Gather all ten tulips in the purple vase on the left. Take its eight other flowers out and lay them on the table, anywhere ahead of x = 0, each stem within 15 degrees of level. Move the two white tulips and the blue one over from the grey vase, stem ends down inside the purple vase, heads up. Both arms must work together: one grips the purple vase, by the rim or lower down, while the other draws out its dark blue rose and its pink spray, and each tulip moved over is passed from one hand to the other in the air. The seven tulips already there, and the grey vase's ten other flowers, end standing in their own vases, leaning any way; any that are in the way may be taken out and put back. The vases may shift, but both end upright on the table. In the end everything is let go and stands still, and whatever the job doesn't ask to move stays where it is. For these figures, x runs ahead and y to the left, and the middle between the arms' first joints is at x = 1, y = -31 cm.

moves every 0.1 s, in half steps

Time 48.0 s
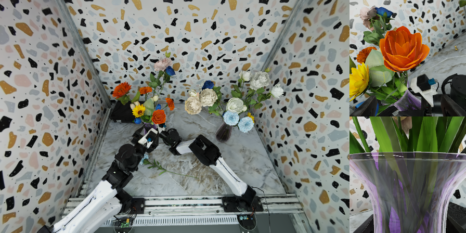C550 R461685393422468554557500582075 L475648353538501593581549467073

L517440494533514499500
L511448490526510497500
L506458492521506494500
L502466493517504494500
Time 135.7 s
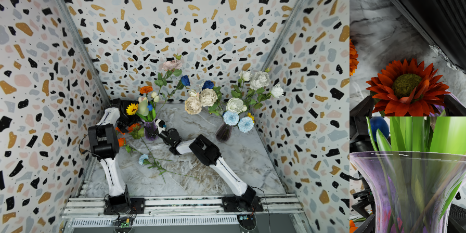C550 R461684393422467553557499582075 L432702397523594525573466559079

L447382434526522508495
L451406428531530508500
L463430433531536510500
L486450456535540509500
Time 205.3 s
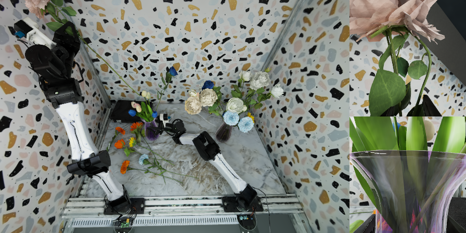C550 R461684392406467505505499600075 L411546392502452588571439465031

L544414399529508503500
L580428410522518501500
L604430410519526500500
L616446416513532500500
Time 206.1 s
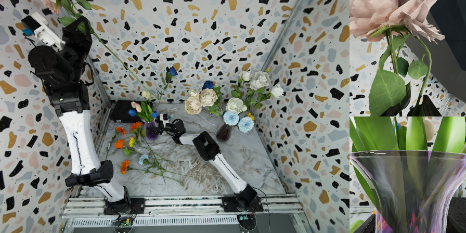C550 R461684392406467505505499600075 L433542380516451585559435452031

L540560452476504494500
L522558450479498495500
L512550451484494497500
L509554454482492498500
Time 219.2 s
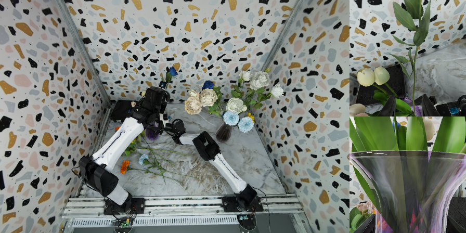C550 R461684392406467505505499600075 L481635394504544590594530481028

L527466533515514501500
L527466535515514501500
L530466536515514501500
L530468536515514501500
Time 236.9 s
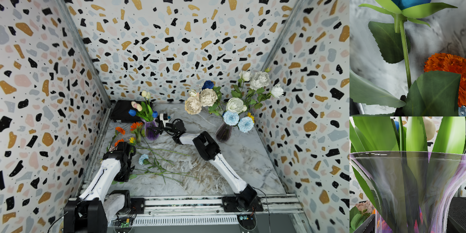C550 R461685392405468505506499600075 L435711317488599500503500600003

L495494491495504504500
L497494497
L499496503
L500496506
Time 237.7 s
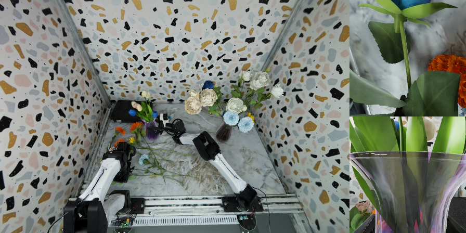C550 R461685392405468505506499600075 L434710316487599499505502600003

hold
R500500500498498501519 L501500502502500499520
R500500500498498501519 L501502502500500500520
R503488497504500505512 L501502502500500500513
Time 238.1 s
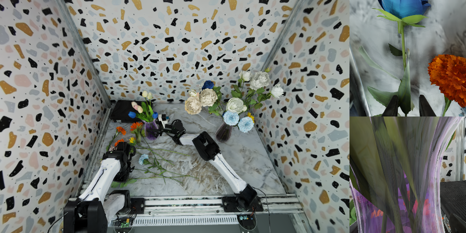C550 R460694394403477507505510599092 L434710316487599499505502600022

R509444490521500518500
R511424490527502522500
R510424488527502522500
R510426488527502522500
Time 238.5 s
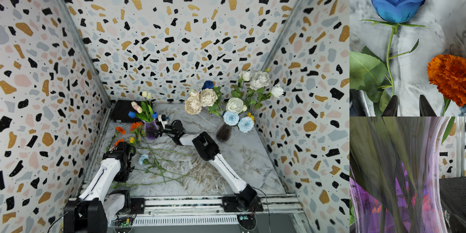C550 R460694393403477507505511599093 L434710316487599499505502600023

R511428490525502521500
R509436490522502520500
R507448491518502515500
R506460494515502512500
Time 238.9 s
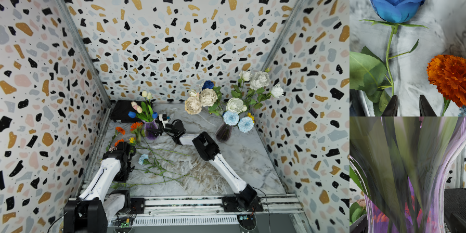C550 R461689393404471506505504600093 L434711317487599499505502600023

R504472494509500507500
R503478497506500504500
R502486499
R500490500
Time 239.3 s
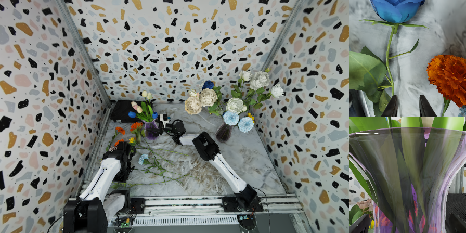C550 R461687392405468505505501600093 L434711317487599499505502600023

R500492500
R500492500
R498494501
R498496501
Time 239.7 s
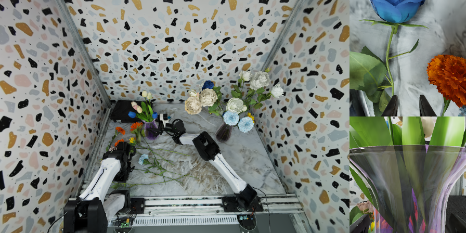C550 R461685392405468505505500600093 L434711317487599499505502600023

hold
R498504501
R498504501
R498504501
hold
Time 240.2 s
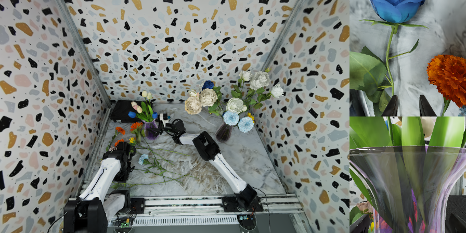C550 R461685392405468505505501600093 L434711317487599499505502600023

R519502500 L502474499500500500495
R540498498 L504448499500498500495
R561496497500500494500 L513424508504502501500
R573492495500500487500 L522414509509506501500
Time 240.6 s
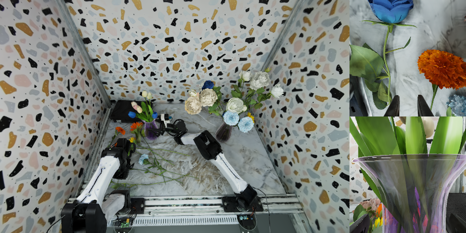C550 R465685391404471505505503600093 L436703319487599503506498600019

R568492501502500487500 L523432500504506501500
R570488500503498480500 L535460509510508503500
R570496494502496470500 L549482523517512505500
R561512491497496469500 L548492527518512504500
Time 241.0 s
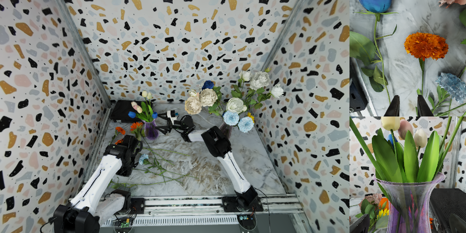C550 R476679391402480506506501600093 L443696322486599510516492598019

R568516488497500469500 L549492546527510503500
R573526484496504470500 L553494559533510503500
R566540483492504471500 L548494557531510504500
R569538479493510479500 L555494563535510502500
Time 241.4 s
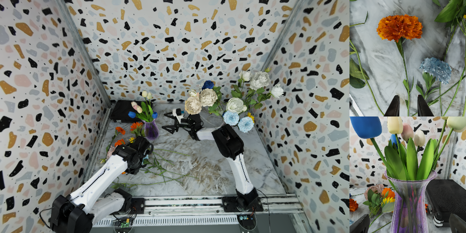C550 R487676389401491509510499600093 L452696328486596524526480595019

R572538474495516485500 L556494567537510504500
R565542474493516488500 L551496560533512503500
R568532478495522491500 L552496562535512502500
R577524479498526494500 L553494564535512502500
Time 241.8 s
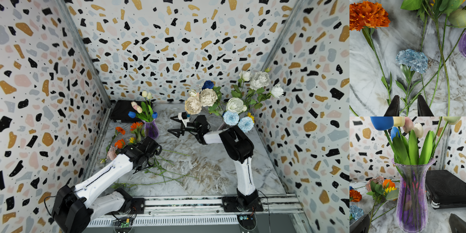C550 R497679384402498518518502598093 L460696336487591538534468588019

R575522479499526496500 L551498558533514503500
R580514480501526497500 L553498558533516503500
R582510479503528497500 L553496559535516502500
R586514473503530497500 L556496561533518503500
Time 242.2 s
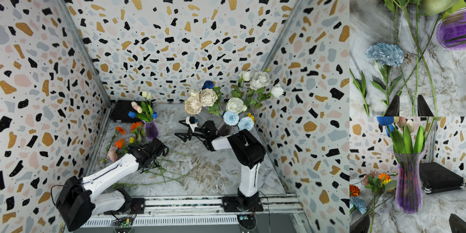C550 R509681379405501530531503595093 L469696343490585552541456580019

R588512473503530497500 L557494558534518505500
R589512475503530497500 L557490558534518505500
R592514473501530497500 L558486556536520504500
R567512485503522497500 L541488543529514503500
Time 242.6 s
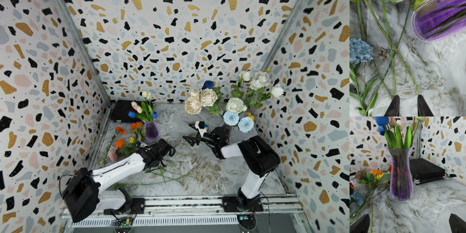C550 R522681374410503544544502590093 L478696350494577564549447569019

R567514485502522499500 L544484539529514504500
R572518483501522497500 L550480537529516504500
R589524475499524498500 L559478540532520506500
R566514483502518499500 L544480533525514506500
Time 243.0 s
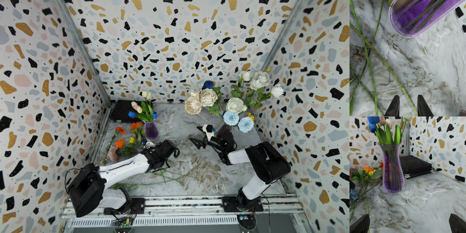C550 R533682371416504554555501584093 L485694354498569572555441558019

R565512485502516499500 L546476532527514505500
R572518483502516499500 L549472531530516506500
R587524477500518500500 L561466533534520505500
R563518481500512500500 L546470528527514503500
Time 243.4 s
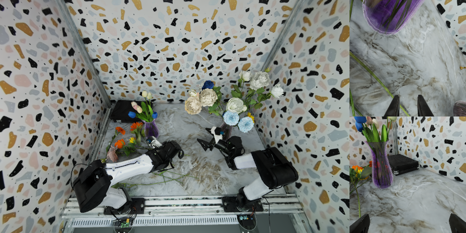C550 R546683370423504564564501577093 L492692357503561579561436547019

R558516477503508501500 L548468527527514505500
R563514473503508501500 L553466528529516504500
R580520469500512500500 L564462530534518505500
R556514473500508500500 L550464527529514503500
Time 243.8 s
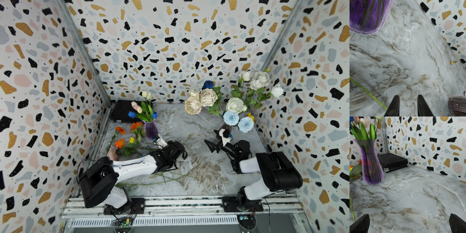C550 R558685368430504571571501570093 L500690360507553585567434535019

R554512472503506501500 L551460529529514503500
R559518468501506502500 L555456529530514502500
R578524468500510500500 L566454529533518503500
R551518471 L556458525528514501500
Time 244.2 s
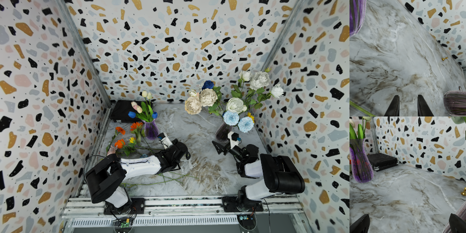C550 R570686366437503578578500563093 L506689362512545589572434523019

R548510479500504500500 L556448527531514497500
R554508485501508502500 L561442529533516497500
R574510488501514502500 L571440532535518498500
R550514486499508503500 L557448524529514498500
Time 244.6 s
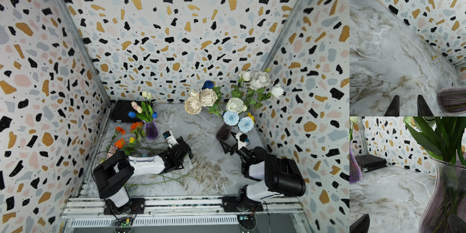C550 R581684366444500583583498556093 L514687366518535592575434511019

R543510502497508503500 L559444521531516497500
R544504516495510504500 L562442520533518497500
R560498532496516506500 L572442523535522498500
R567498538494520506500 L587440522542526500500
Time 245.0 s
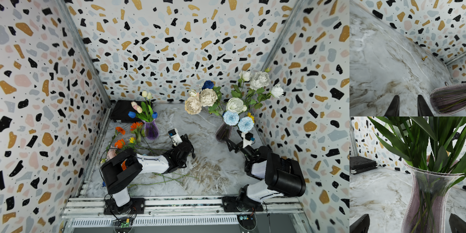C550 R589681370450498587587495549093 L521684369523525594577436498019

R560504538493520509500 L596432519549530500500
R539516524489514510500 L602428512553532500500
R524524513488508508500 L600424507557534499500
R512528504488504508500 L596420502559534498500
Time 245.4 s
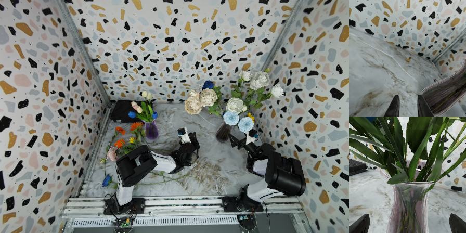C550 R594679373456497590590495544093 L534682371535509593578443476019

R510526503488502508500 L592420497560534495500
R507524502490502508500 L590422491561534497500
R507524502492502507500 L589422487563534497500
R506520500494502506500 L588424483563534499500
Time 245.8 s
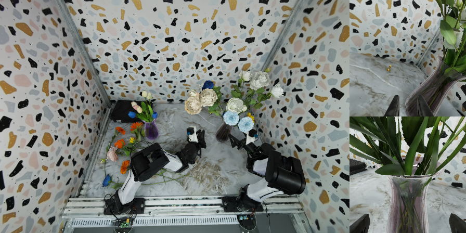C550 R595682374457500590590499543093 L547677373548490587575452453019

R504512499 L582428481561532497500
L559438481548526498500
R499496496 L550442480544524497500
L544448480540522498500
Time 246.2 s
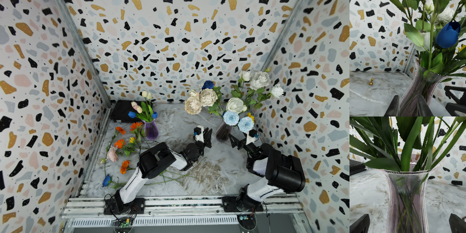C550 R595682374457499590590500543093 L557672372558475578569463437019

R499502496 L544454482539520497500
R497504497 L539466484533518499500
R497504499 L525472487527514499500
R497504499 L519472487525512499500
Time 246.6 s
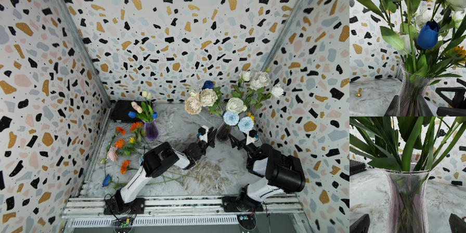C550 R595682373457499590590500543093 L563670371563469571564471429019

L517470489525510498500
L518472491525510498500
L517474494525510498500
L516478492523510498500
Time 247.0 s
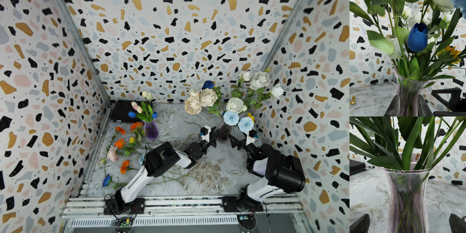C550 R595682373457499590590500543093 L566669370566465566562476425019

L511478494520508497500
L506480492518508496500
L502480493516506496500
L498482494513504495500
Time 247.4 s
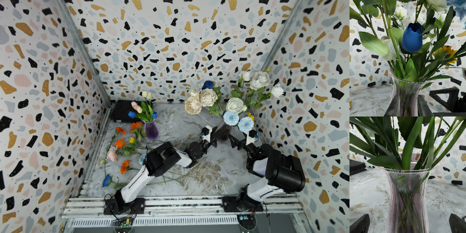C550 R595682373457499590590500543093 L567669370568463564561478424019

L498482494513504495500
L497482497513504495500
L497486497511502496500
L499488496508502497500
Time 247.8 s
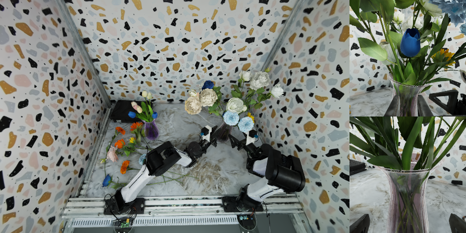C550 R595682373457499590590500543093 L567667370568460561560481422019

L501492496
L501496497
hold
hold
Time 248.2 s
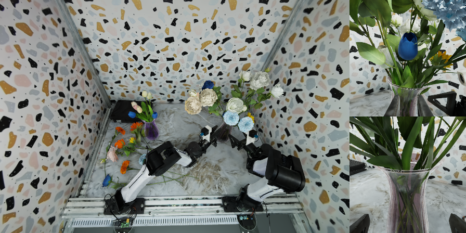C550 R595682373457499590590500543093 L567666369568458560559482421019

hold
R490500519
R479502535
R473498550503498501500
R478488557506500500500
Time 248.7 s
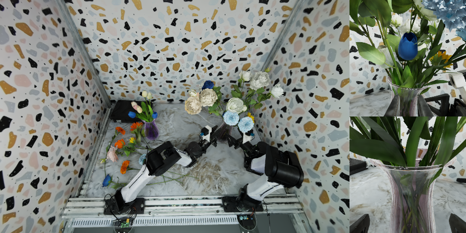C550 R592685378456501590590502544093 L567666369568458560559482421019

R490482544508502499500
R491480539510502499500
R491478535508502499500
R488480536508502499500
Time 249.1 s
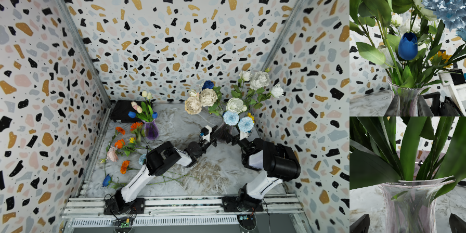C550 R590685383456500590590501544093 L567666369568458560559482421019

R491480529506502500500
R494484525
R494486525
R492488526
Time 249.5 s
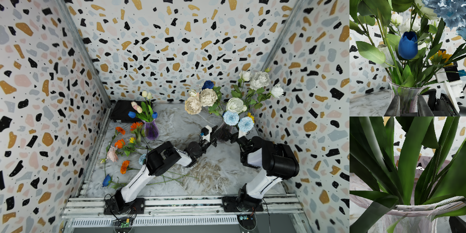C550 R589684386457499590590500543093 L567666370568458560559482421019

R490490527504498501500
R490490525
R492488520
R494484513
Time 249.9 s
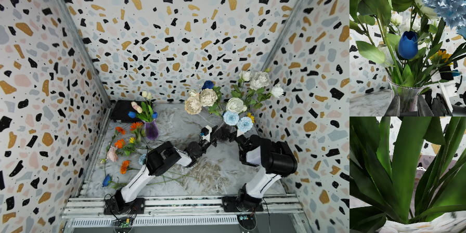C550 R588685388457500590590501543093 L567666370568459560559482421019

R497484510
R497484510
R497484510
R497484510
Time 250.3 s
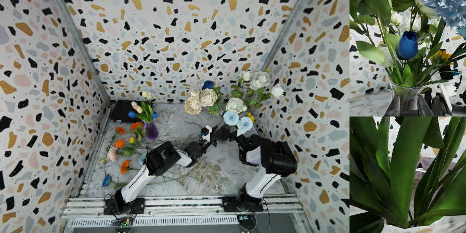C550 R588684389457499590590500543093 L567666370568459560559482421019

R496488506
R495494504
R498496501
R498496501
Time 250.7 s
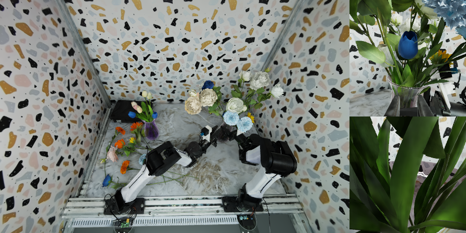C550 R587683389457498590590500543093 L567666370568459560559482421019

hold
R500498500500500500495
R500498500500500500495
R500498500500500500492
R500498500500500500492
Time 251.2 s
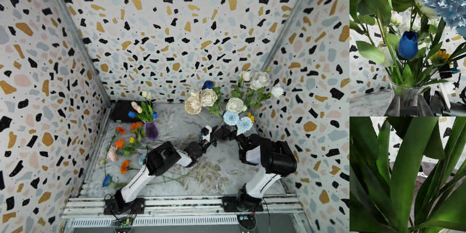C550 R587683389457498590590500543084 L567666370568459560559482421019

R500498500500500500492
R500498500500500500492
R500498500500500500492
R500498500500500500492
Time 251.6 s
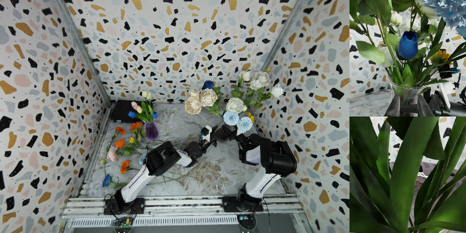C550 R587683389457498590590500543072 L567666370568459560559482421019

R500498500500500500492
R502498499500502500492
R502498499500502500495
R502500499500502500495
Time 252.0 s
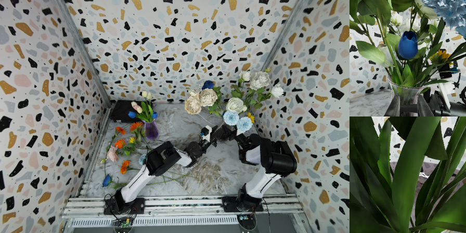C550 R587683389456498590590500544070 L567666370568459560559482421019

R502500499500502500506
hold
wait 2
L512490509500496500500
L522480520500492500500
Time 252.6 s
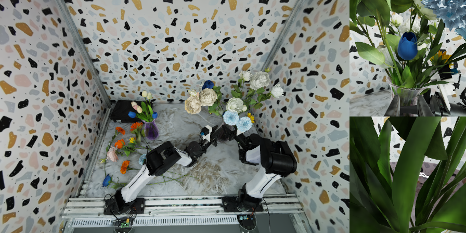C550 R587683390457498590590500543070 L568664370567457561559482421019

L537470533501488502500
L548480540499486504500
L550500539497490510500
L544518533495492515500
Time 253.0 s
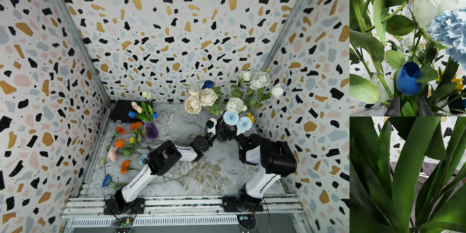C550 R587683390457498590590500543070 L573655377561453563563480425019

L537528525493496515500
L533526520495498515500
L524524513498498511500
L521522512497500510500
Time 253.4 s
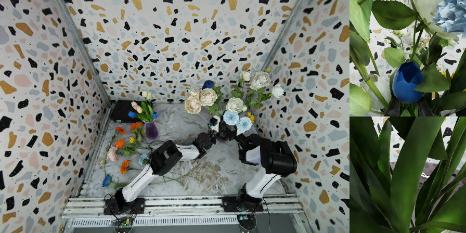C550 R587683390457498590590500543070 L576655379562456565564481426019

L519520510499500509500
L519516512498500507500
L520514514498500507500
L518514515498500507500
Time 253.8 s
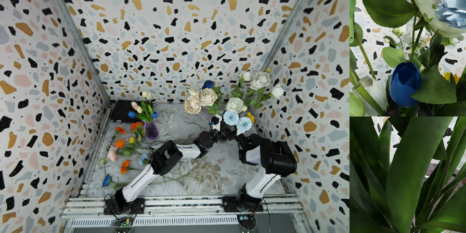C550 R587683389457498590590500543070 L579654381562456565564481426019

L515516512498500507500
L510520509498500507500
L506520506500500506500
L506520506
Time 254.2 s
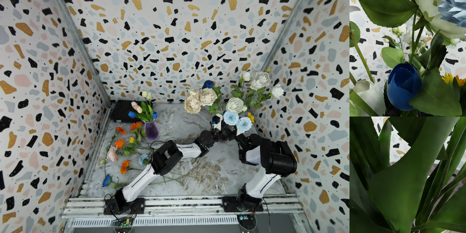C550 R587683389457498590590500543070 L579654381562457565564481426019

L506520506
L506520504
L503520503500500506500
L504514501
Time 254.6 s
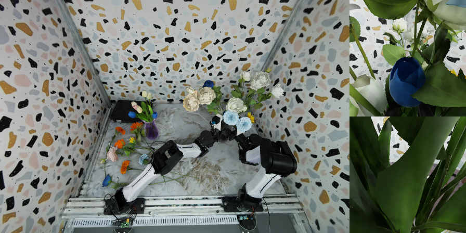C550 R587683389457498590590500543070 L580656382563458565565482426019

L504508499
L502506499
L502506499
L502506499
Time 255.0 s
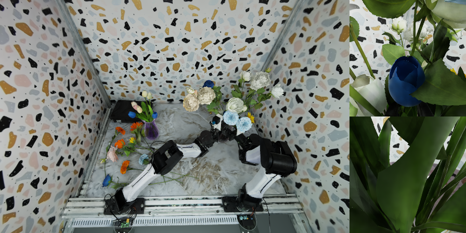C550 R587683389457498590590500543070 L580656382563458565565483426019

L502504499
L502506499
L502504499
L502504499
L502504499
L502504499
L500504500
L502504499498500501495
L502504499498500501495
L500500500500500500493
L499494498499500498495
